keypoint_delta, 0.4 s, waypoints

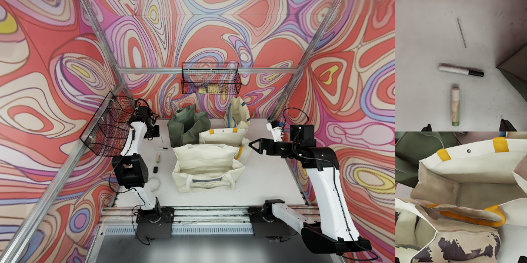R 275 545 359, -54 62 57, 83 50 25, 92. L -282 693 540, -4 93 37, 99 0 11, 50. Camera 893, -1 77 63, 100 1 0

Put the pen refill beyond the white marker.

R500500500 L498477492503492516494492515
